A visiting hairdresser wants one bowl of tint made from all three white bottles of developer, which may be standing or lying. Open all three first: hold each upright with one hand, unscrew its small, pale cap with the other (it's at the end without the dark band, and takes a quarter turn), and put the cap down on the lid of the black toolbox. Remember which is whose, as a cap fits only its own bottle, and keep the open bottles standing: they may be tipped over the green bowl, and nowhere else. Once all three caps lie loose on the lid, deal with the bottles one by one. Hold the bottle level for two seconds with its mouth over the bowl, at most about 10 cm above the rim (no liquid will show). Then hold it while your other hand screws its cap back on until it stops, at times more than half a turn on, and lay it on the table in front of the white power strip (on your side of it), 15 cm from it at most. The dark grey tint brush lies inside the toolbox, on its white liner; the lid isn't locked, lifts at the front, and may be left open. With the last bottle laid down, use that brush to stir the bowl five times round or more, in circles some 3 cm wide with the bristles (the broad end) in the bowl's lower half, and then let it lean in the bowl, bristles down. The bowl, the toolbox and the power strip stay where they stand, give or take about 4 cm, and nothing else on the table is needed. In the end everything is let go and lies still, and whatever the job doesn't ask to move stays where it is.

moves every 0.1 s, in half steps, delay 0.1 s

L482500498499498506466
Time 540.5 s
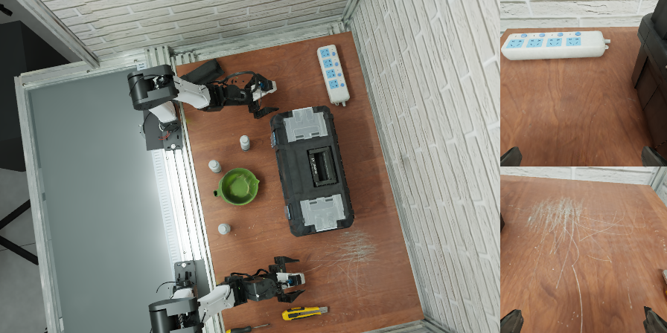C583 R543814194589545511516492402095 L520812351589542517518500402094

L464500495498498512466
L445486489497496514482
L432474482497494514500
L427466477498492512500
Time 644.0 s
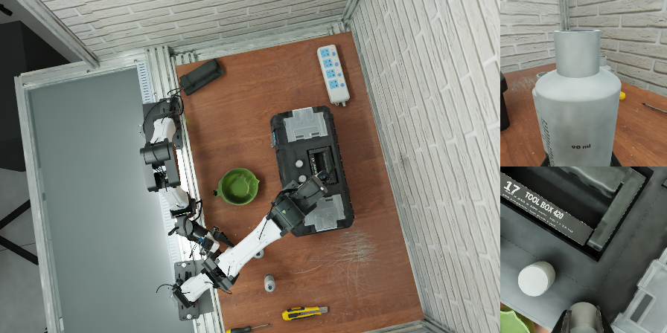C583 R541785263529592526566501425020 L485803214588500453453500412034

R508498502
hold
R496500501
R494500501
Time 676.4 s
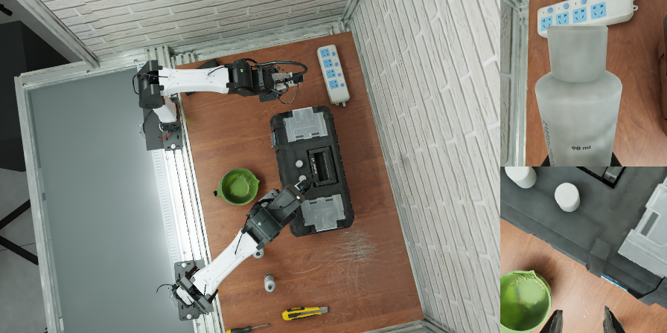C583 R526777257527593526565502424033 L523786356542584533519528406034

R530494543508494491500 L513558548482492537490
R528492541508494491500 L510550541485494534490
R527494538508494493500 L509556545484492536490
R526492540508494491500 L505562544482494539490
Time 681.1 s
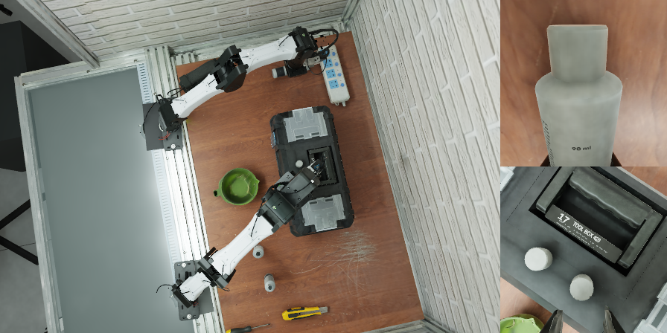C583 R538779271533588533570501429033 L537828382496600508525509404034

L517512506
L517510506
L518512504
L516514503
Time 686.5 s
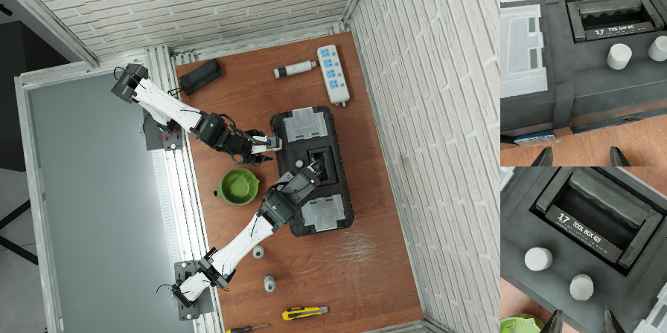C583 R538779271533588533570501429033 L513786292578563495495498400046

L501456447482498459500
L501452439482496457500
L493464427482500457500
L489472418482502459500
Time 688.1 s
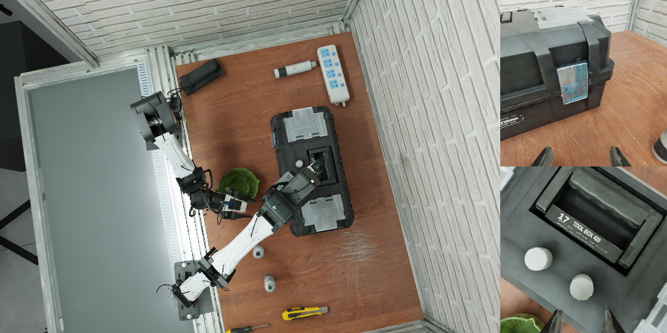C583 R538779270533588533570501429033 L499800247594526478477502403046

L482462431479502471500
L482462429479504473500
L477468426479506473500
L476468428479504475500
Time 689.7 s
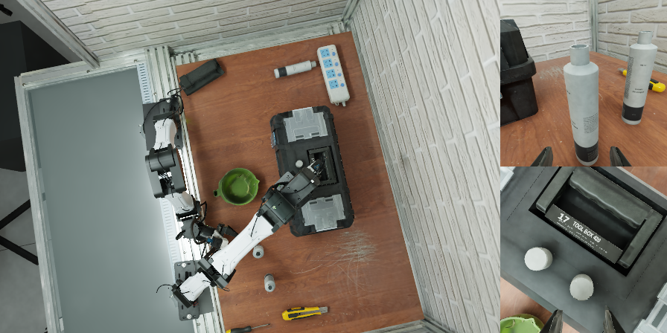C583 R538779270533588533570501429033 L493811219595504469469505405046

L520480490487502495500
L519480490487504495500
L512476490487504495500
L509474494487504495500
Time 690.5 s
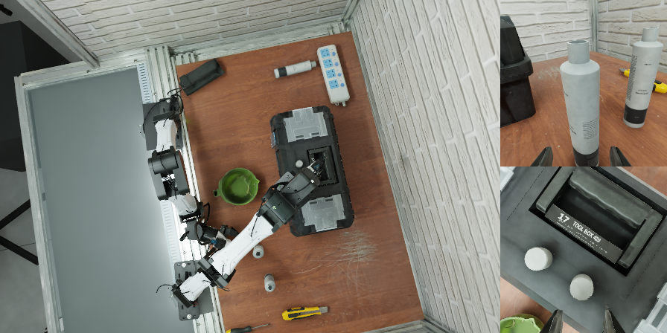C583 R538779270533588533570501429033 L495812218595503469469505405046

L505476497489502496500
L505480497491502496500
L502488498
L500494498
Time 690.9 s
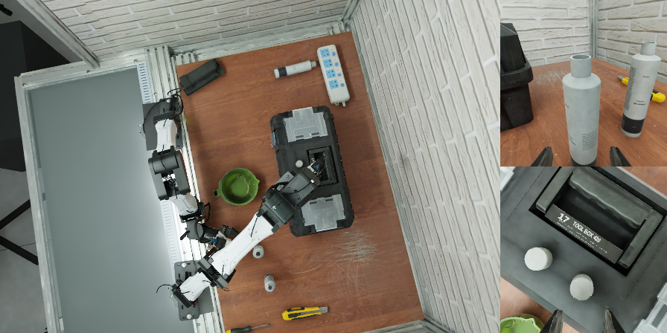C583 R538779270533588533570501429033 L496809218595500469469501405046

hold
hold
hold
hold
L511508494502500502514
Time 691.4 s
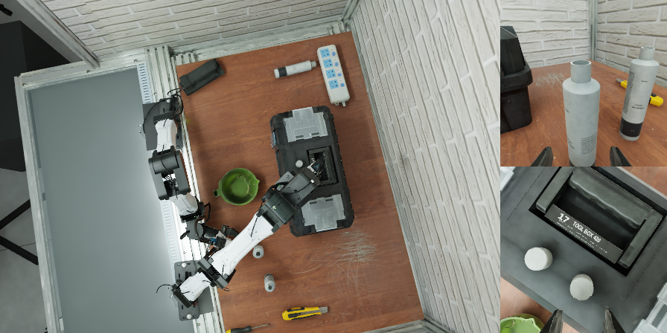C583 R538779270533588533570501429033 L496808217595499468468500405046

L525514489502502502514
L538524485502500502508
L540534486
L533536489505500503500
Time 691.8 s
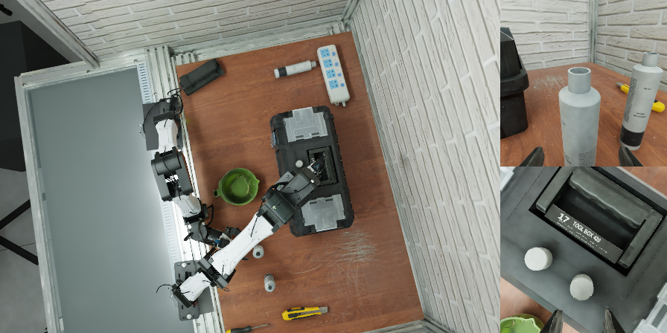C583 R538779270533588533570501429033 L501809216595498469469499405060

L525532489505502503500
L514522493
L514518493
L511518494
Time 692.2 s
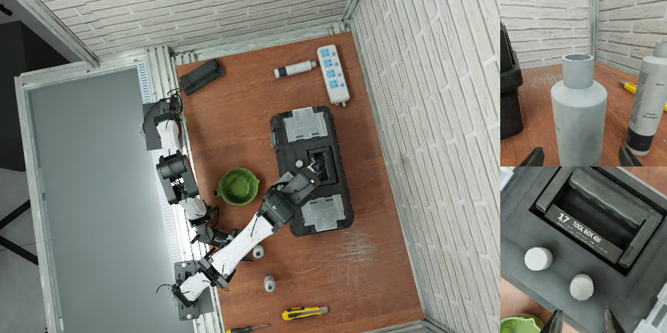C583 R538779270533588533570501429033 L504812214595498469469500405060

L515520495
L515524495
L517524497
L515522497
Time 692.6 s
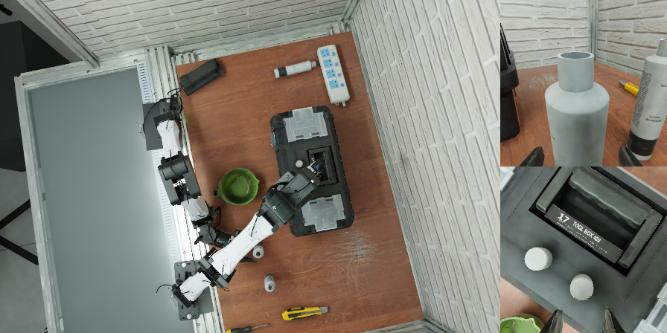C583 R538779270533588533570501429033 L506813213595498468468500405060

L509518498
L504516499
L500516498
L500516500
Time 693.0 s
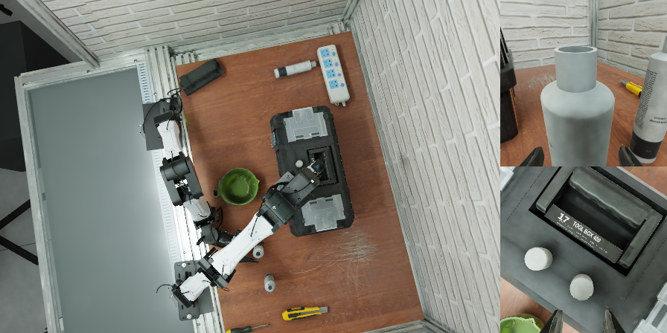C583 R538779270533588533570501429033 L508813213595498468468500405060

L500514500
L500508500
hold
hold
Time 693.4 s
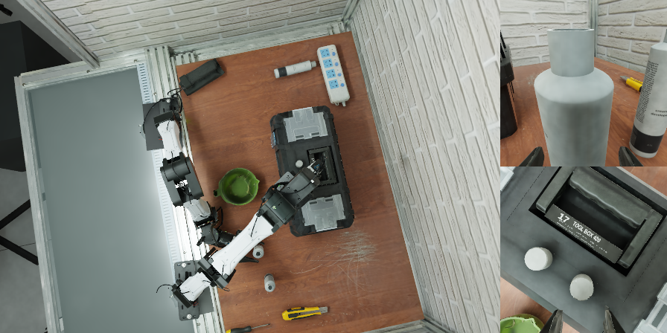C583 R538779270533588533570501429033 L508815213595500468468501405060

hold
hold
hold
L500498500500500500460
L500498500500500500460
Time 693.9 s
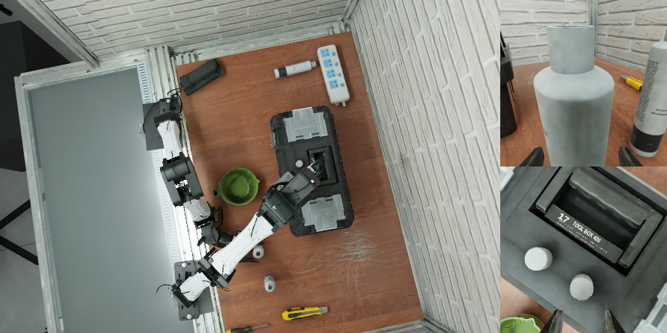C583 R538779270533588533570501429033 L508815213595500468468501405042

L500498500500500500460
L500498500500500500469
L500498500500500500469
L500498500500500500469
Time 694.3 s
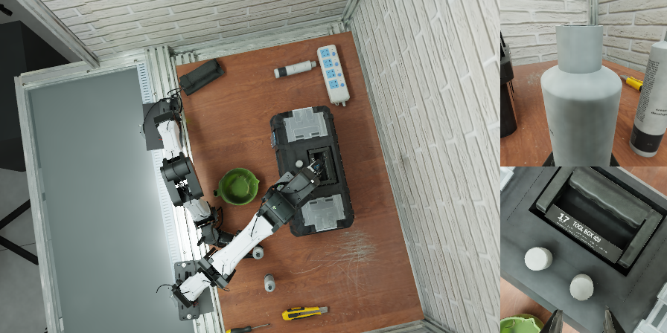C583 R538779270533588533570501429033 L508815213595500468468501405032

L500490500
L500480500502500500490
L500460502
L500440502
L500424502
L499406504495498497490
L500412502489498496490
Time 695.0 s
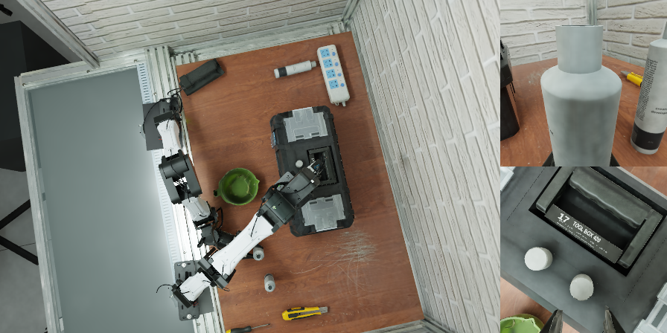C583 R538779270533588533570501429033 L508813213595504468468505406032

L499428504487498495490
L499444504489498496490
L499450504489500496490
L499448504487500495490
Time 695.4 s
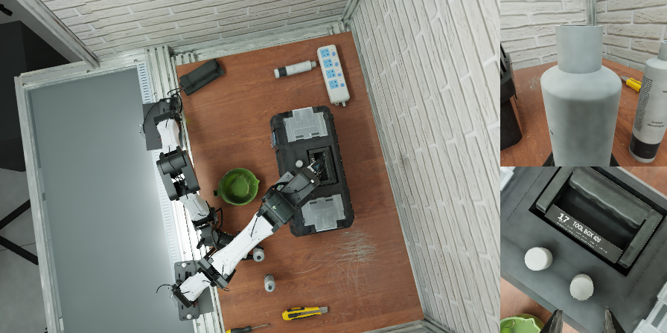C583 R538779270533588533570501429033 L508810213595505468468506406032

L499446504487498493490
L499448504487498493490
L499460504489498496490
L500476502493500496490
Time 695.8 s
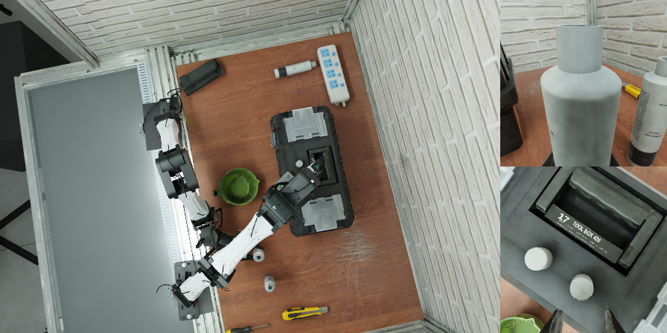C583 R538779270533588533570501429033 L508805213595502468468502405032

L498492502
L498504502
L500506502
L500504500
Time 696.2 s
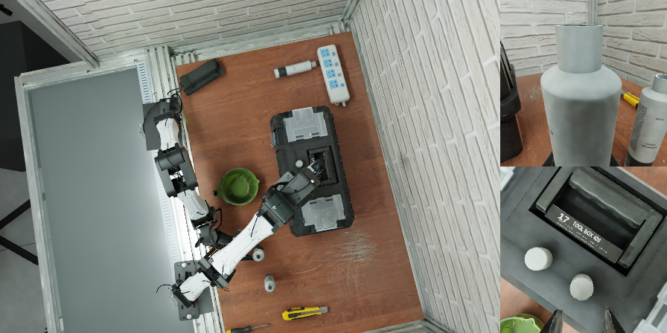C583 R538779270533588533570501429033 L508803213595500468468501405032

L500504500
L500504500
hold
L500504500
L500504500
L500504500
L500504500
L500504500
hold
L500504500
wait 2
L485496505
L471488512500504502490
L452474527500506502490
L436450534496508501490
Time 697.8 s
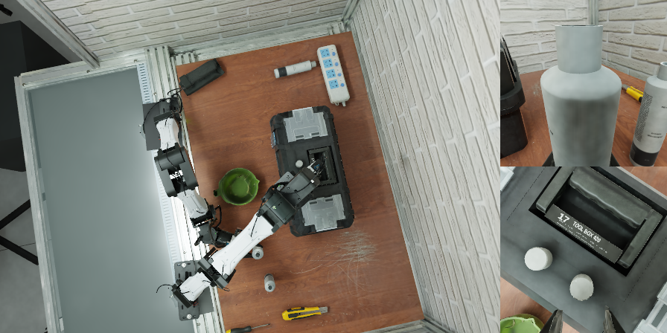C583 R538779270533588533570501429034 L506806217595503468468505406032

L430434530492510500490
L431438537489512502490
L437452548491510506490
L441466557492510507490
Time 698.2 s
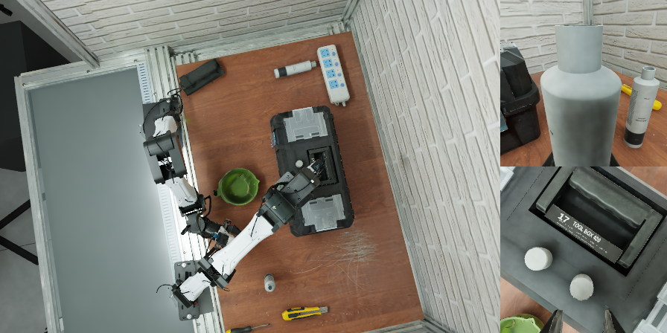C583 R538779270533588533570501429034 L495798224593504463462503407032

L445474560485510513490
L446480562476512517490
L460488547476510517490
L466498544469508522490
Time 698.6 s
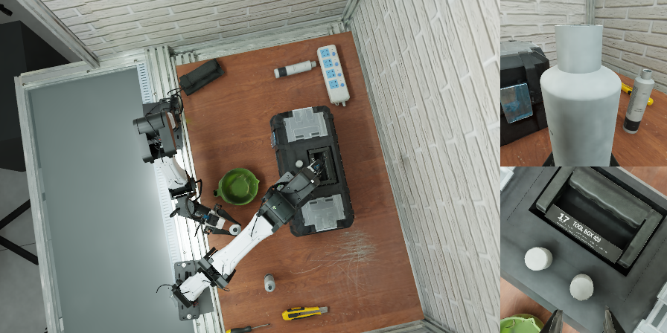C583 R538779270533588533570501429034 L487793236591505459460493409032

L469508539462508525490
L472520537459506528490
L476520528455504529490
L483518515454502533490
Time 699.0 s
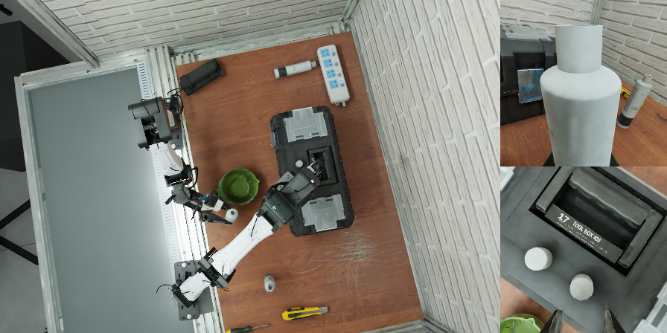C583 R538779270533588533570501429034 L484794244590507458461473412032

L484518509454502535490
L487516505453500537490
L489518504455498538490
L491522502459496540490
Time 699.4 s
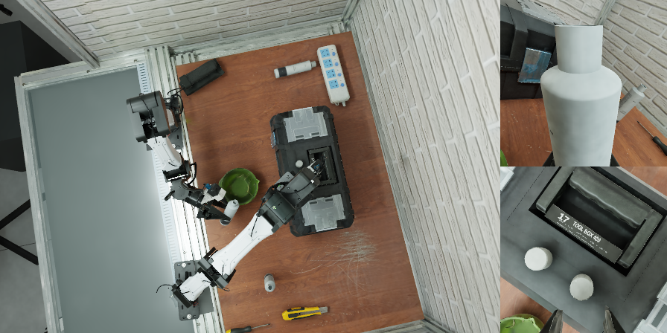C583 R538779270533588533570501429034 L483795245589511457468447421032

L491524504459496540490
L493522505459494540490
L495520503459494538490
L495518503459492538490
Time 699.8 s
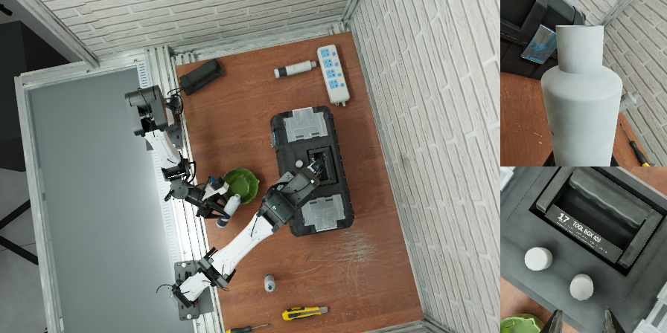C583 R538779270533588533570501429034 L482797246588517456481427434032

L496516501459492538490
L498514502458490536490
L500510500456488536490
L502510500454486535490
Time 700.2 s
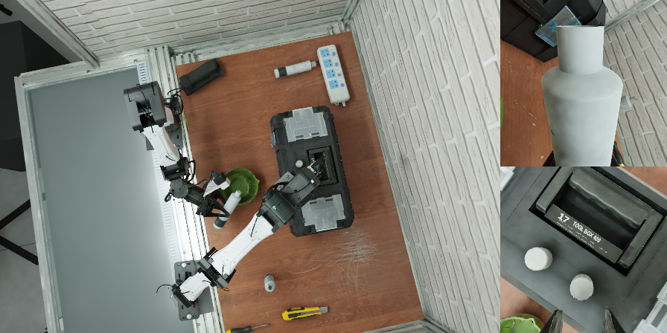C583 R538779270533588533570501429034 L481799247586523455497414450032

L504508501454486535490
L504506501452484533490
L504504499452484533490
L506504499457484532490
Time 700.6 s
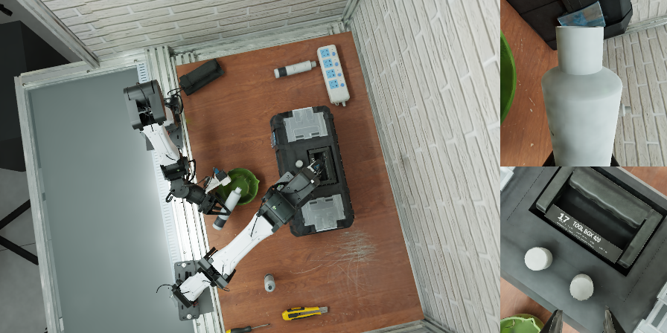C583 R538779270533588533570501429034 L481801248586527455514406470032

L506502499459486528490
R505512505 L507496497471488521490
R510520510 L505494495481492512490
R511526515 L505492495491496506490
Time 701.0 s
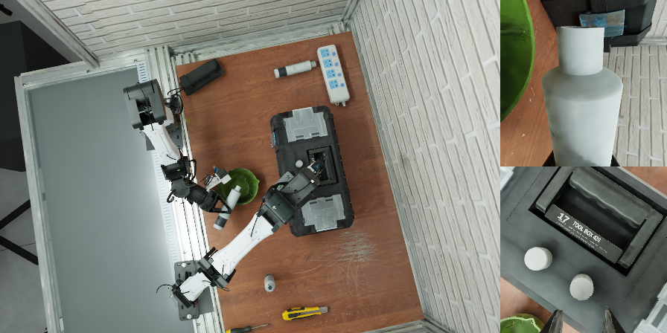C583 R538780270533589533570501429034 L481802248585529456525404485032

R513520515 L505492495495498505490
R513526515 L505492495
R513530515 L505492497
R513534515 L503492496
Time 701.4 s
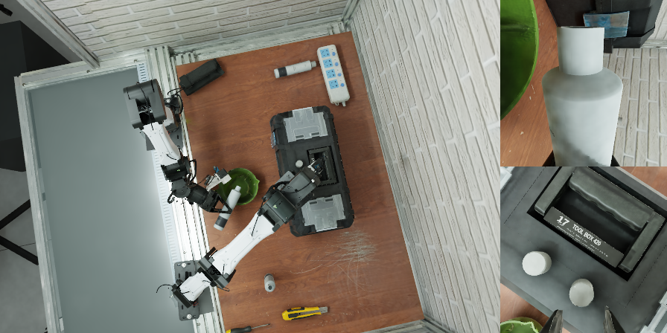C583 R539781271533588534570501429034 L481802248585530456527405487032

R513532515 L502496498
R515534515
R513534515
R512530513
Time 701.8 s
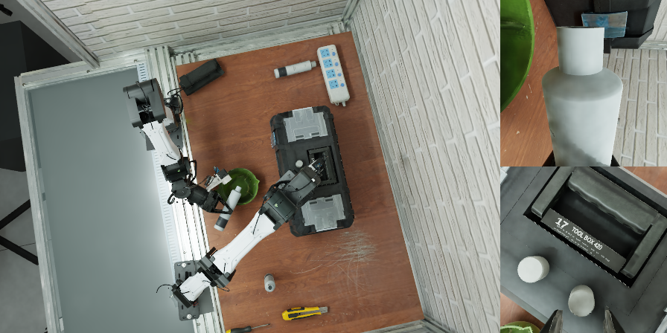C583 R540782272534588534570501429034 L481801248585530456528405487032

R510528512
R510528510
R508530510
R508530510
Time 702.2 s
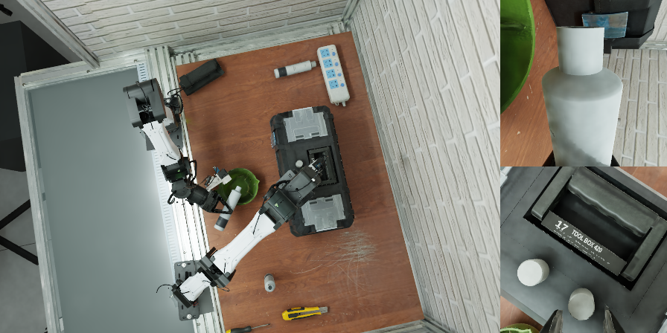C583 R540782273534587534570501429034 L481801248585530456528405487032

R507528508
R505524505
R502514502
hold
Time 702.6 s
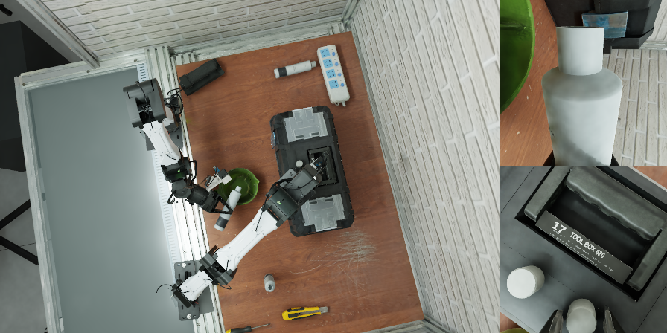C583 R541786273533588533570501429034 L482801248585530456528405487032

hold
hold
hold
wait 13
R500498500500500500467 L500494498512504490490
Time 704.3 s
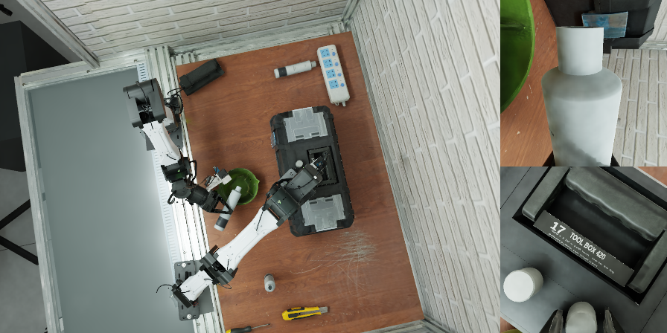C583 R541786274533588533570501429034 L482801248585530456528405487032

R500498500500500500467 L503490496524508481490
R500498500500500500481 L503488496534510472490
R500498500500500500481 L503488496541512470490
R500496500500500500481 L500492498545512469490
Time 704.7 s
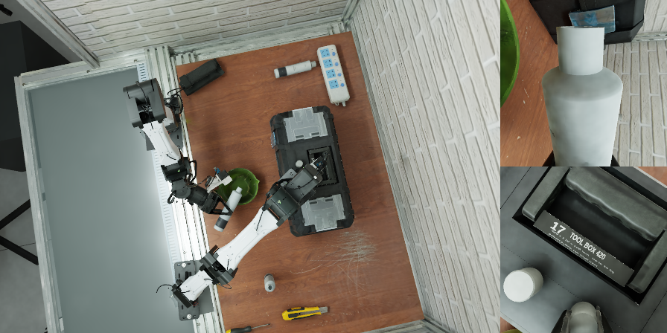C583 R541786274533588533570501429020 L482799247585527455517405475032

L500494498548512467490
L498496498548510467490
R502496502 L498496498550510466490
L498500498550508466490
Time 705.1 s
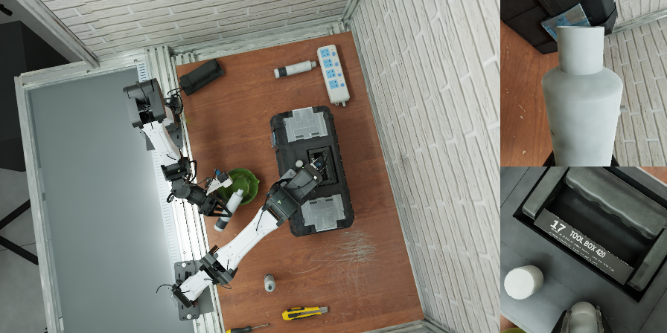C583 R541786273533588533570501429020 L483797246586523455500410455032

L496500497551508464490
L495500495549508463490
R500504500 L493500494549508463490
R500504500 L493502494549508463490
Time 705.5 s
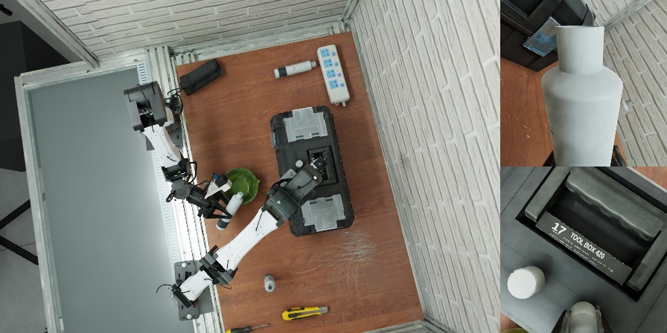C583 R541785273533588534570501429020 L483795245588517455483424438032

R500506500 L491504496549508463490
R496508497 L491506496551506464490
R493510494497500504490 L488510498551506464490
R490492490 L488516498552504466490
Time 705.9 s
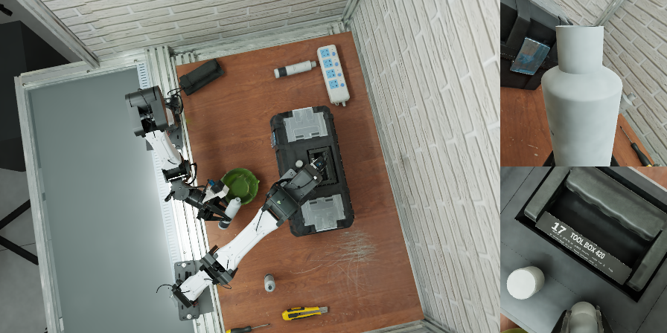C583 R541786273532589533570501429020 L483792244589510455468442425032

R486466487 L489518496554504468490
R481452482500498500490 L488516491555504471490
R478450479 L487512485555504471490
R465472464497494504490 L486506468553504472490
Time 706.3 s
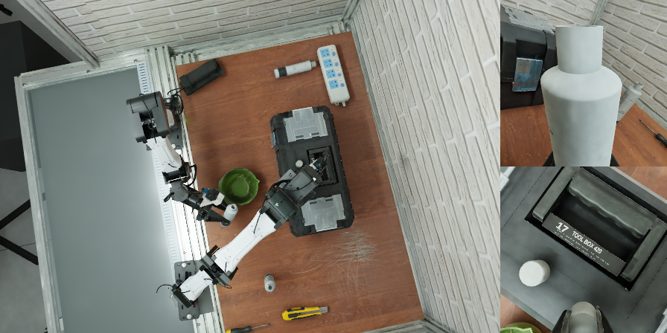C583 R540781272533588534570501429020 L483793243589508456460468414032

R453472453497494504490 L486502450548504473490
R441470441500492502490 L484502439539504478490
R441458441505492497490 L483506435533504480490
R441462441507490495490 L483516437526502485490
